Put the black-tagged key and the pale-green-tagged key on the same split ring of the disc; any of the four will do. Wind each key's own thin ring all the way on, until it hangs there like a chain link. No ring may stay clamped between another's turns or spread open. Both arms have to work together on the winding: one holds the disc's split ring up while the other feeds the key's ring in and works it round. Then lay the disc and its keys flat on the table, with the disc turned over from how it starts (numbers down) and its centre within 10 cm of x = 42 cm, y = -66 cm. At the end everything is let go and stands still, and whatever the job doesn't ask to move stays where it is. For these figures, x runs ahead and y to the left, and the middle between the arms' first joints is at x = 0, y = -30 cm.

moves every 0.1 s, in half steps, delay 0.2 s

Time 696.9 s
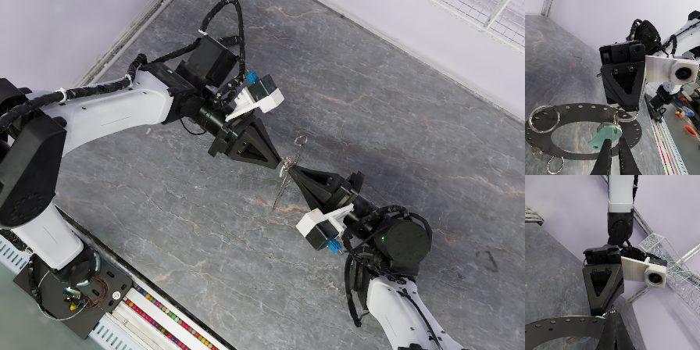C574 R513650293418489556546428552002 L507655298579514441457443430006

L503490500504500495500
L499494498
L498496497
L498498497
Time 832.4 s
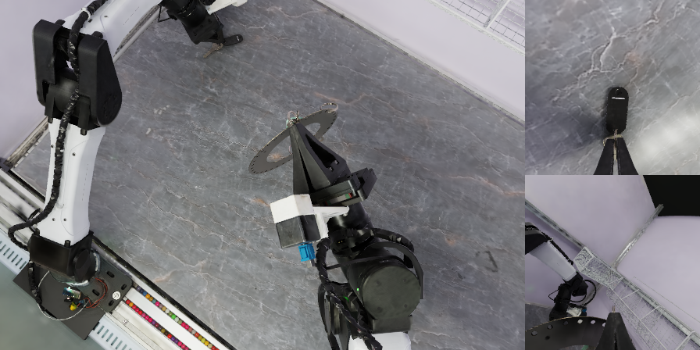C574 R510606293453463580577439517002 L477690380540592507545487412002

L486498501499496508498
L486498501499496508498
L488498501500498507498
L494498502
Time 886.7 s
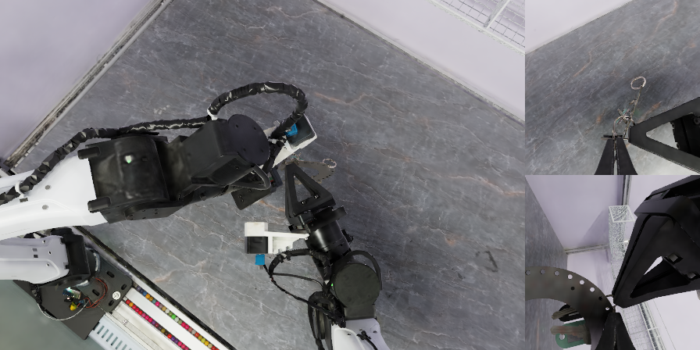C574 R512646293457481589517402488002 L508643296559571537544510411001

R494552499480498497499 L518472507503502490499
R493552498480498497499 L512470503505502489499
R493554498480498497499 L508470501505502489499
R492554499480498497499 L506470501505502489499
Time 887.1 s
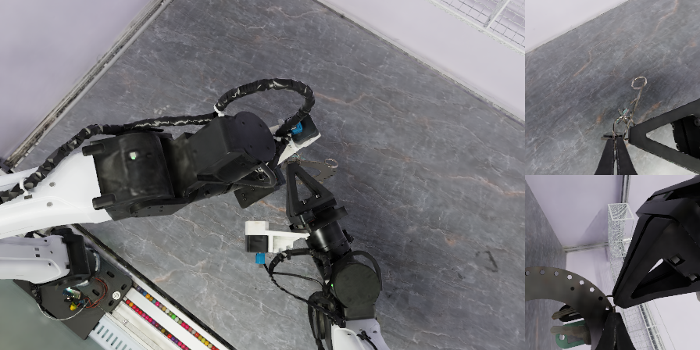C574 R512645294459481589518402487002 L509642296558572537544511411001

R492552499480498497499 L511470505505502489499
R493552498480498497499 L515468507505502489499
R494552499480498497499 L516468505503502488499
R494552499480498497499 L516468505503502488499
R494550499480498497499 L518468507503502488499
R494550499480498497499 L518468507503502488499
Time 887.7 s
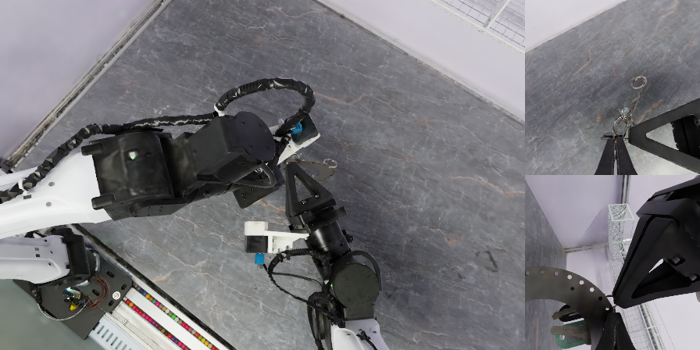C574 R512645293458481589518402487002 L508642296558573537544511411001

R496550501480498497499 L518468507505502486499
R497550500480500497499 L519468506505502486499
R497552500480500497499 L519468506505502486499
R497552500480500497499 L519468506505502486499
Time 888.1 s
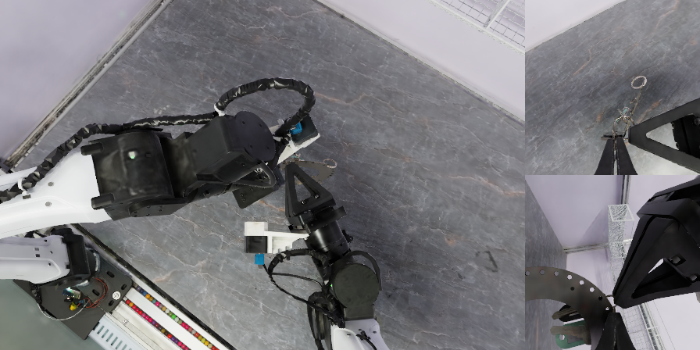C574 R512645293458481589518402487002 L508642296557573537544511411001

R497550500480498497499 L519468506505502486499
R497552500480498497499 L519468506505502486499
R497550500480498497499 L519468506505502486499
R497550500480500497499 L519468506505502486499
R497552500480500497499 L519468506505502486499
R497552500480500497499 L518468507501500492499
R497550500480498497499 L519466506499500498499
R497552500480498497499 L519466509497500502499
R496554501480498497499 L518470507496498505499
R496556501478498497499 L515472507495498506499
R494554499480498497499 L512480506493496510499
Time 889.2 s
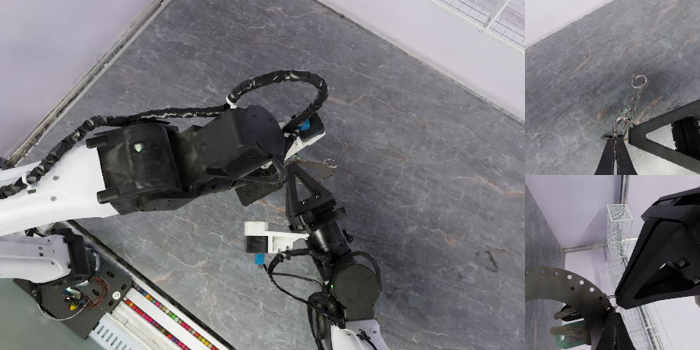C574 R512645293458480589518402487001 L509641296554576535543511410001

R494556499478498497499 L509484506493496510499
R496556501478498497499 L506484505493496510499
R493558500478498497499 L506484505493496510499
R493558500478498497499 L506484505491494511499
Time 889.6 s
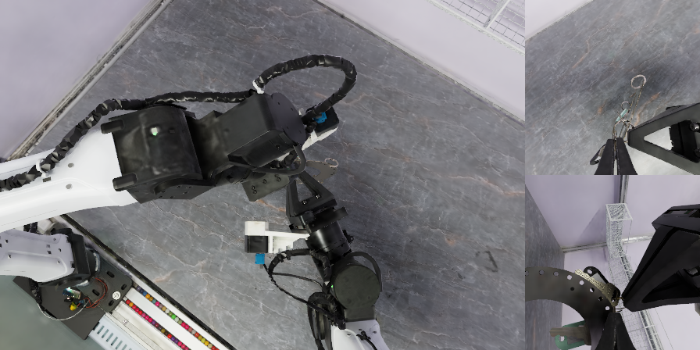C574 R512645293459480589518403486002 L510639296547582532542511410001

R493558500478498497499 L504486505494494505499
R493560500478496497499 L504488505497494500499
R493560500476496495499 L504490505499496496499
R493560500475496496499 L504490505499496496499
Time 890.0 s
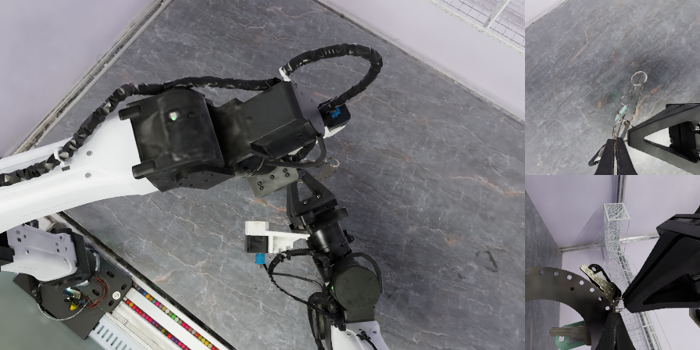C574 R513644293459478589518403485002 L511638296540587529541511410001

R493562500475496496499 L504490505499496496499
R493560500476496495499 L504490505499496496499
R493560500475498496499 L504490505
R494562502475498496499 L505492506
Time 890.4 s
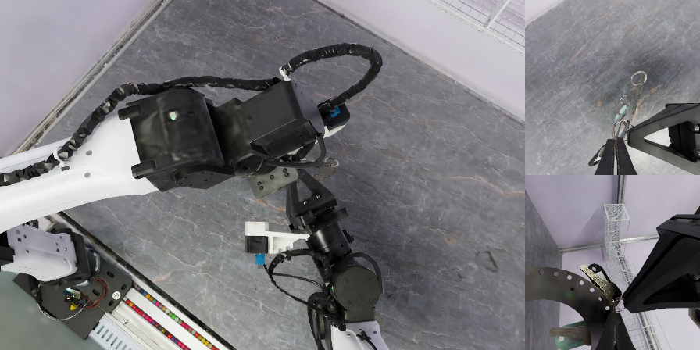C574 R512644293459478588518403484002 L510638296540587529542511410001

R494564502475498496499 L505492506
R494566502475498496499 L505494506
R494566502475498496499 L505494506
R494566502475498496499 L505496506
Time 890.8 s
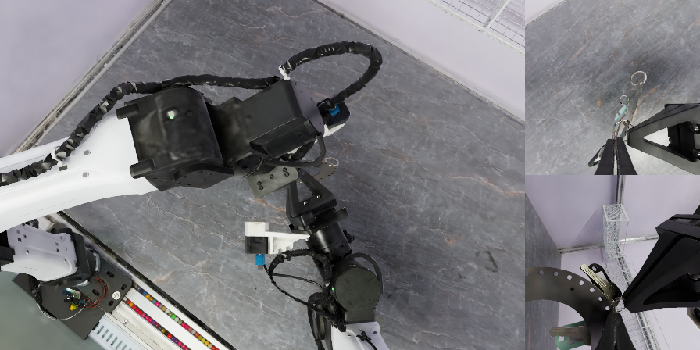C574 R512643293459478588518403484002 L510638296540587529543510410001

R494566502475498496499 L505496506
R494568502475498496499 L505496506
R494566502475498496499 L505496506
R494566502475498496499 L504498505
R492568503475496496499 L504498505
R492568503475496496499 L504498505
R492568503475496496499 L504498505
R492568503475496496499 L504498505
R491566501475496496499 L504498505
R491568501475496496499 L504498505
R491568501475496496499 L502498503
R491568501474496494499 L501498504
R491568501474496494499 L501500504
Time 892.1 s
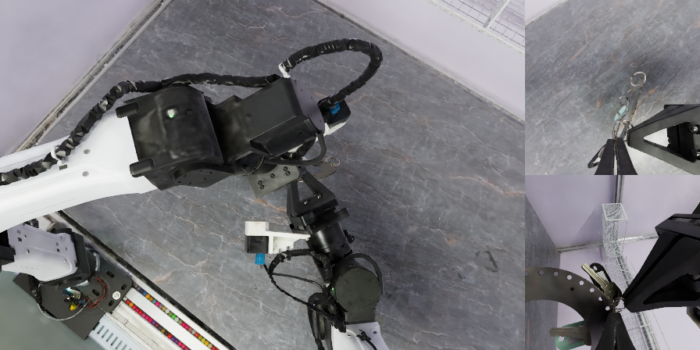C574 R513643293460477589518403483002 L511637296541587529543509410001

R491568501474496494499
R490568500474494494499
R488570501472494496499
R488570501472494496499
R488570501474494494499
R488570501474494494499 L497506502504500495499
R488570501472494496499 L496512501505500489499
R487568499474494494499 L492516499507500485499
R486558498478494497499 L489508495507502482499
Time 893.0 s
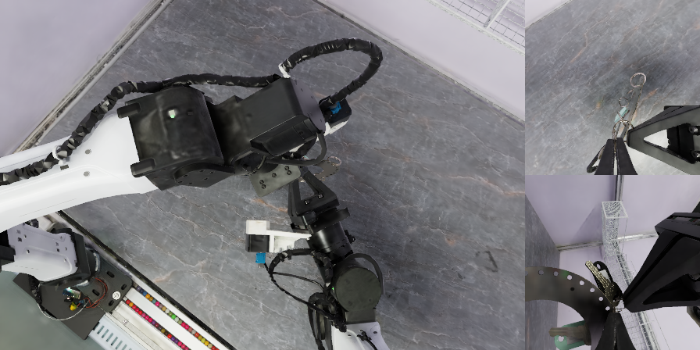C574 R513644294461479589518403485002 L511638296542586529543509410001

R488546497483494497499 L488502494509502481499
R490536497488496497499 L488498494509504481499
R493528498492496499499 L491494494509504476499
R497520500494498499499 L492490496512504472499
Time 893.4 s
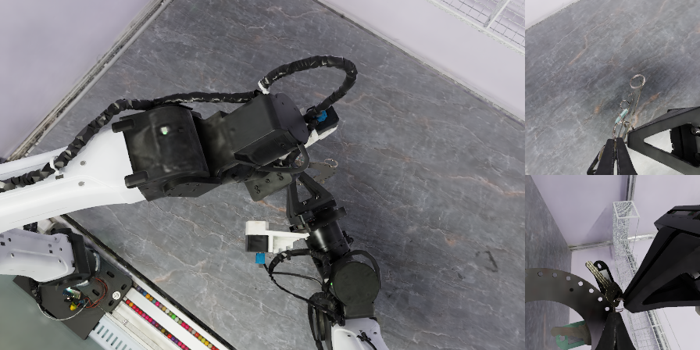C574 R512648293459485590517402491002 L510643296548582531544508411001

R498514501 L494488495515504469499
R503508500 L496484495515506467499
R506504501 L500482497517506465499
R507500502 L500482497517506465499
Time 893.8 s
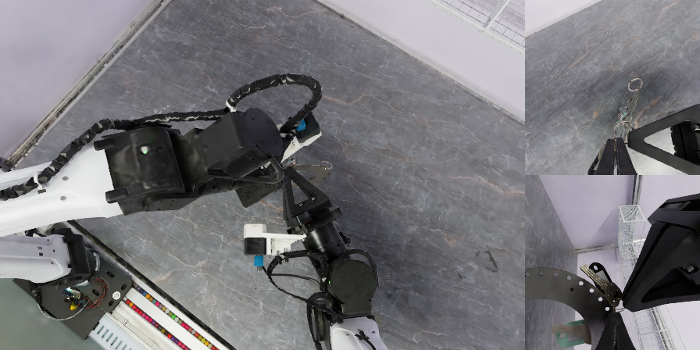C574 R511651293456488589516402494002 L508646296556575534545507411001

R507498502 L500482497518506467499
R507496502 L500482497518506467499
R507496502 L500480497518506464499
R507494502 L500480497518506464499
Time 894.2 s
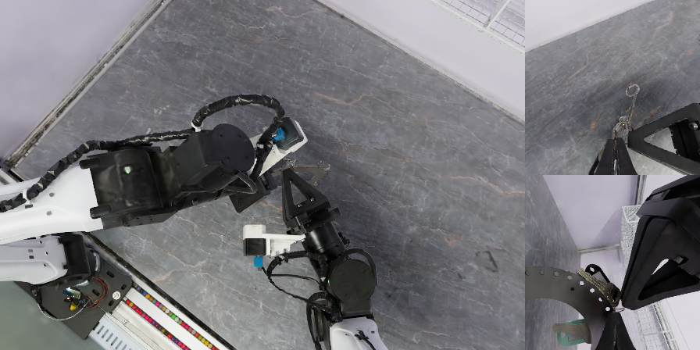C574 R511652293456489589516401496002 L508647296567564538545505411001

R507492502 L500480497520506463499
R506490501 L500480497520506463499
R506490501 L500480497520506463499
R504488502 L500480497520506463499
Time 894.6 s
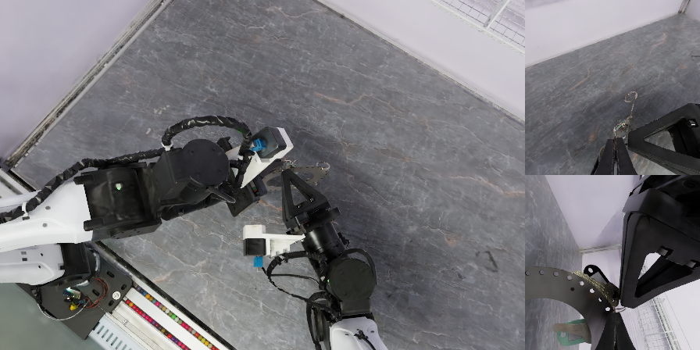C574 R511653293456490589516401497001 L507649295576550541545504411001

R504488502 L500480497520506463499
R503488500 L500480497520504463499
R503488500 L498482497520504463499
R503488500 L499482498520504463499
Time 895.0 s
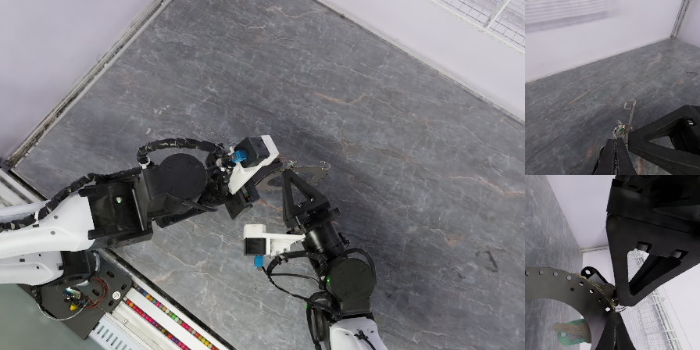C574 R511653293456491590516401498001 L507649295584534543545504411001

R503492500 L502484499516504474499
R503492500 L502484499511504482499
R500492500 L500486497509504491499
L499490498506502495499
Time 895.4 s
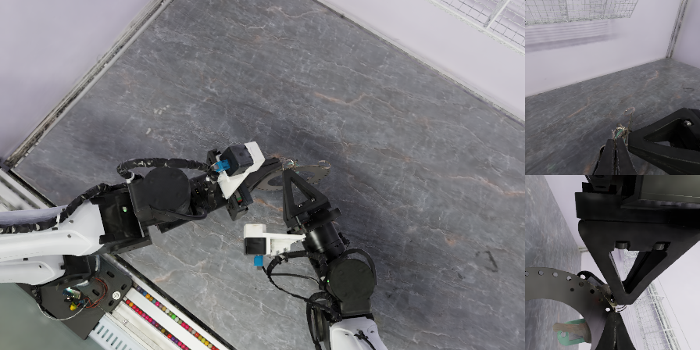C574 R511653293457489590516401496001 L507649295588518545545503411001

L499496498
R498504501
R498504501
R498504501
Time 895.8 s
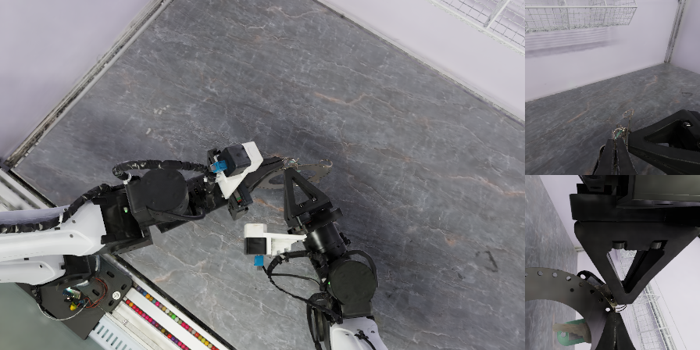C574 R512651293458487590517402494001 L508647295588515544544503410001

R498504501
R500504503
hold
hold
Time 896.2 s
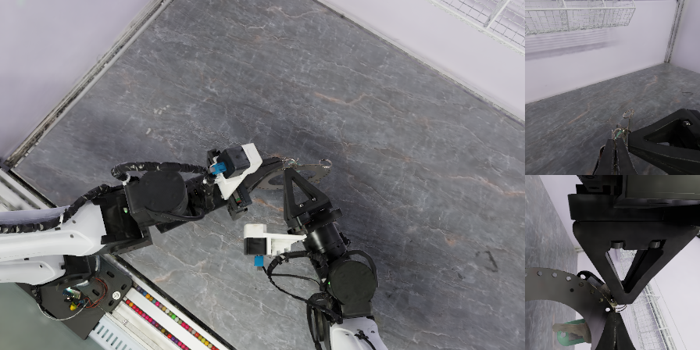C574 R511651293457487590517402494001 L507647295589514544544504410001

hold
hold
hold
R500496500500496500499 L499492498500504497499
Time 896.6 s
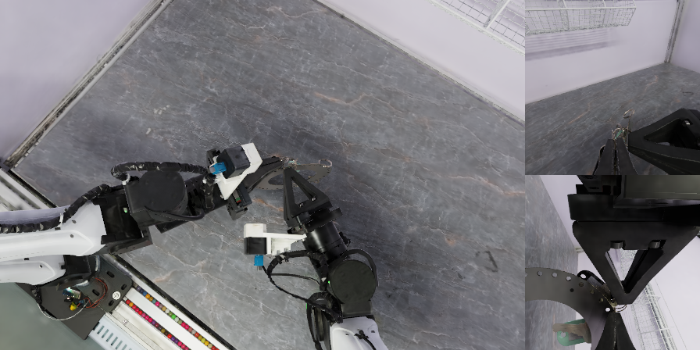C574 R511651293457488590516402494001 L507647295589514544544505410001

R502488499500492500499 L499488498502506493499
R502474499500490500499 L499472498503506490499
R500458497500486500499 L500458497505508489499
R500444497500486500499 L500440497505508489499
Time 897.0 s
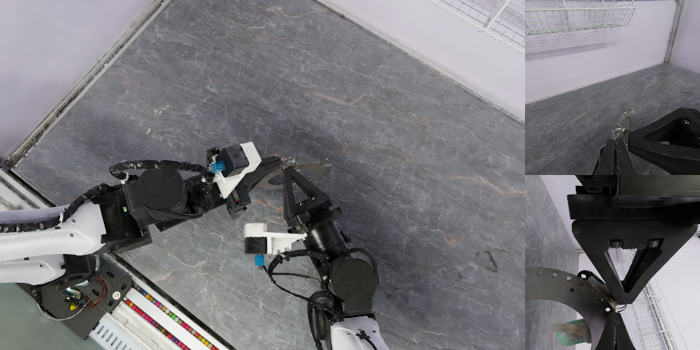C574 R511651293456489589516401496001 L507647296589513543543504410001

R500428497503484500499 L500424497506508488499
R499416496506486501499 L500412497505508489499
R499416496503486500499 L503410498504508492499
R498422497500486500499 L503418498502508496499
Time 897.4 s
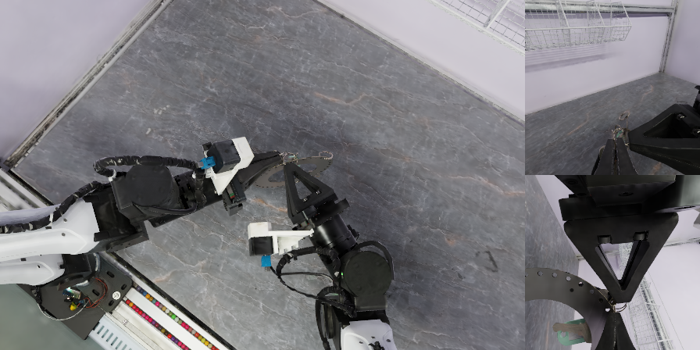C574 R511643293449490586516401498001 L507639296591506541541503409001

R499428498498484501499 L502424499502508499499
R499436498497484500499 L502432499500508500499
R498440497496484501499 L500438497500508503499
R496448495496484501499 L502446496498508501499
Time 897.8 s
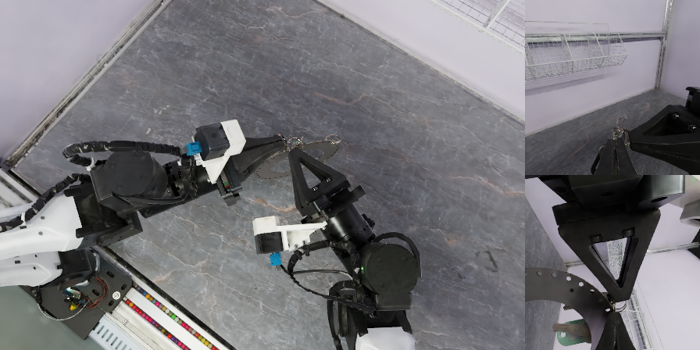C574 R512628294445488582517402497001 L507625296592497538539504408001

R495452494497484500499 L501452494498510501499
R495466494497484500499 L499466496500510500499
R495478494500482500499 L499476496499510498499
R494488492500486500499 L502486496498508501499
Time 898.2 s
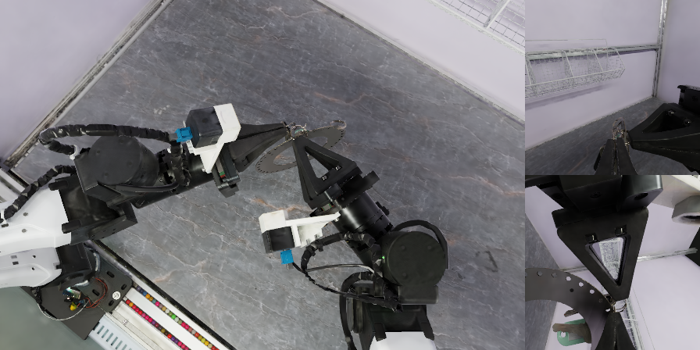C574 R513619294439489579517401499001 L507616296593493536536504407001

R492490493503490500499 L502488496
R492490496506494501499 L500488497
R492490496507496500499 L502488499
R492490496507496500499 L502488499
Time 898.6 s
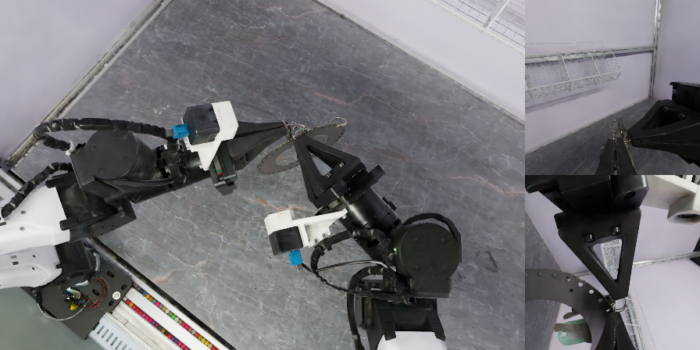C574 R513618294436491576517402503001 L507615296594492533533505406001

R492490496507496500499 L502488499
R493490498507496500499 L502490499
R492494496504496499499 L500494497
R492498496
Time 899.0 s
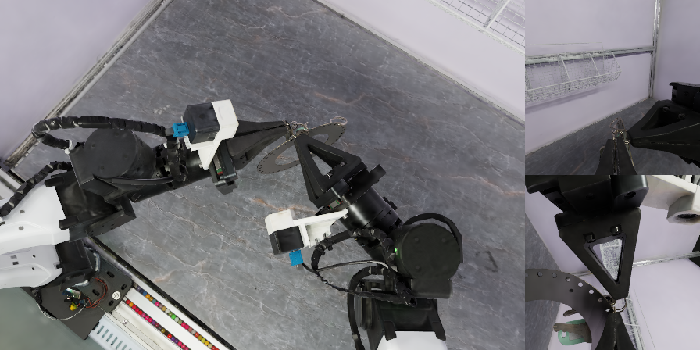C574 R513618294436491576518402503001 L507614296594492532533505406001

R493502498
R493504498
R494504499
R494502499
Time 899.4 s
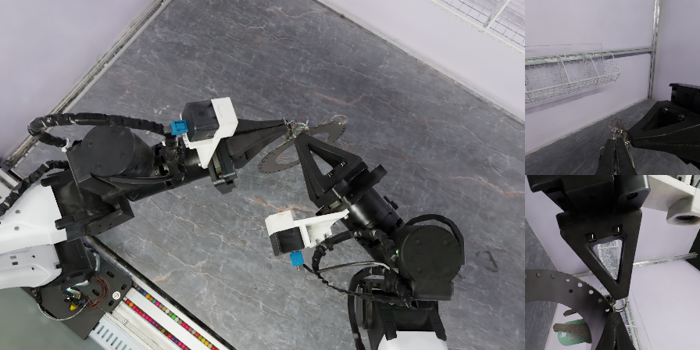C574 R513616293435489576518402501001 L507613296594492532532504405001

R494502499
R494504499
R494502499
R494502499
R494502499
R496502498
R494502499
R494502499
R497498500502496499499 L501500502499502496499
R497492500502492499499 L501496502501504492499
R496480498502490499499 L501484502502506486499
R496468498500488500499 L500472500504510482499
R499458496498488501499 L503462498506512481499
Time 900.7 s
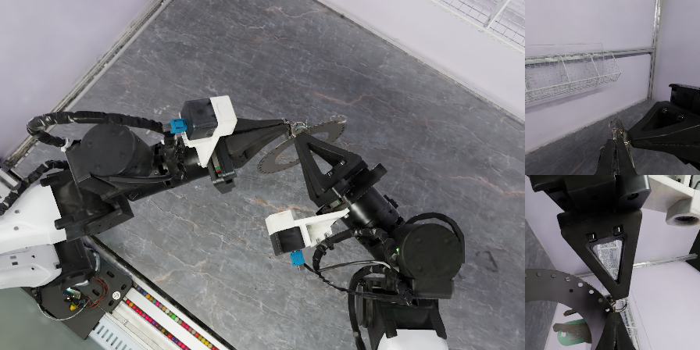C574 R513616293435489575518402501001 L507613296594492532532503405001

R499450496497486500499 L503456498507512482499
R499442496496486501499 L505448496505514484499
R498436494494486502499 L505442496505514484499
R498436494494488502499 L505442496504514485499
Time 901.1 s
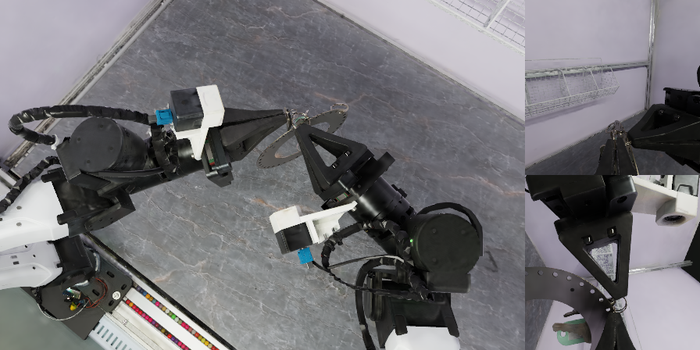C574 R513609294430488571517401499001 L507605296594482529530502405001

R500438493491488504499 L506446495503514488499
R500442493488488504499 L509448496502514489499
R500442493488486504499 L510450497502514489499
R499450496486486505499 L512458499502514489499
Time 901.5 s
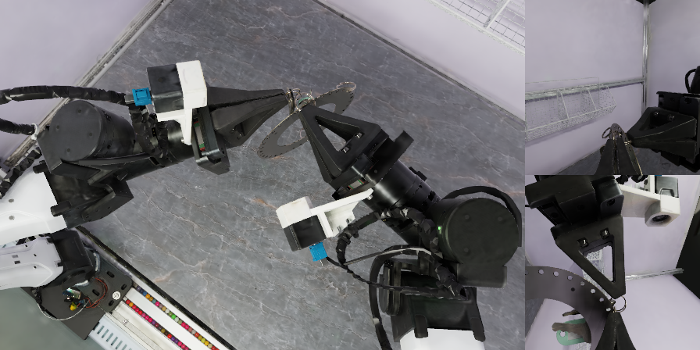C574 R513596294427486567516401497001 L506593296593471524526502403001

R499458498485486503499 L511466502500514490499
R499470498484486505499 L512478503499512491499
R506474505484492505499 L511484505499512491499
R508488507484492505499 L515498507497510492499
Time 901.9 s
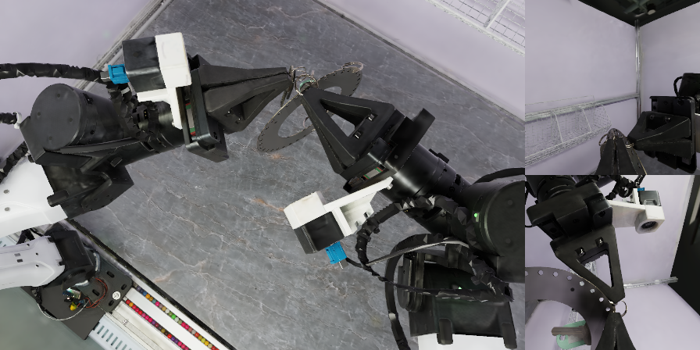C574 R512585292421486560515401497001 L506582296591462518520503402001

R507498510484494505499 L514508509497510492499
R508510511486498505499 L515518511496506498499
R507514512486502505499 L515524511496504501499
R507516512486504505499 L514528512496502505499
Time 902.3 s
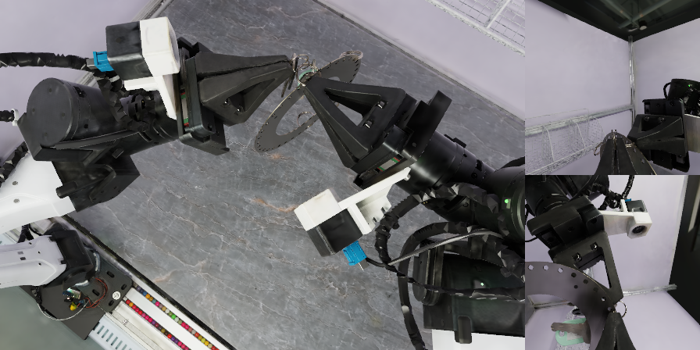C574 R512580291418486555515401498001 L506577295588455513516503401001

R506516515488504504499 L514528512495500506499
R506518515486504505499 L514528512495498506499
R507518517486506505499 L513530515493498508499
R507520517486506505499 L513530515493498508499
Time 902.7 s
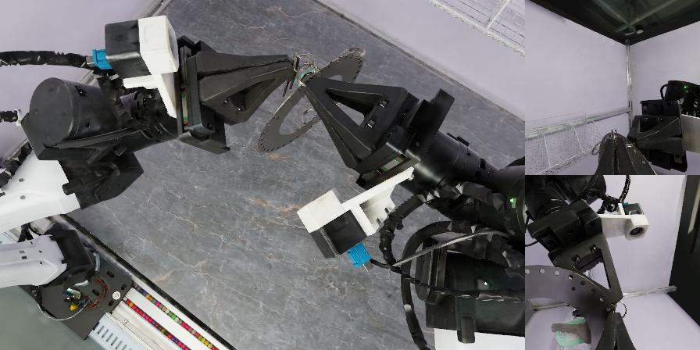C574 R512579291417486554515401499001 L506576295587452510513503401001

R507520517486506505499 L513530515494498509499
R507520517486506505499 L513530515494498509499
R505520516486506505499 L512530513494498509499
R505518516488506504499 L512528513494496509499
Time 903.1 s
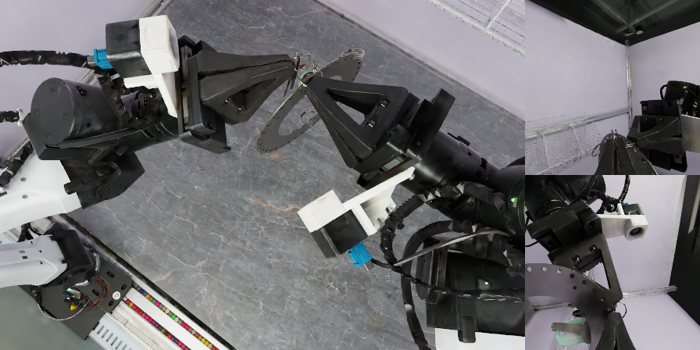C574 R512579291417487554515401499001 L507576295587452510513503401001

R506518515488506504499 L512528513495496506499
R505518516488506504499 L512528513495498506499
R505518516488506504499 L512526513495496506499
R503516515489504505499 L511526512495496506499
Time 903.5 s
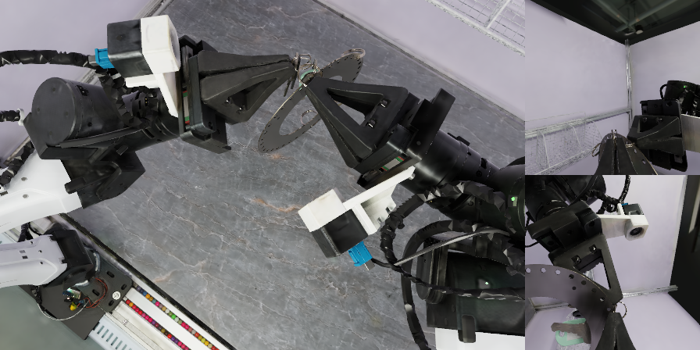C574 R512579291417487554515401500001 L507577295587452510513503401001

R503516515489504505499 L508524511496496508499
R503516515489504505499 L508526511496496508499
R503516515488504504499 L508526511496496508499
R503518515488504504499 L508524511493496508499
